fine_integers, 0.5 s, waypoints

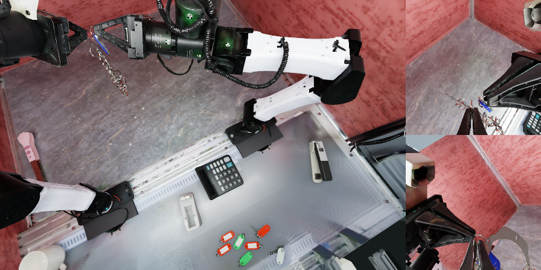R 211 6 437, 53 84 13, 70 -34 -62, 2. L 215 45 445, 49 -57 -66, -76 -65 0, 2. Camera -142 -30 714, 27 -12 -95, -47 -88 -2
21069,555,43739,-15307,-2541,-11739,185,21531,4509,44476,23486,-10861,10614,165

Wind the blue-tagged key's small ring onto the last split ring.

21101,648,43657,-15323,-2516,-11715,0,21526,4515,44477,23425,-10954,10620,0
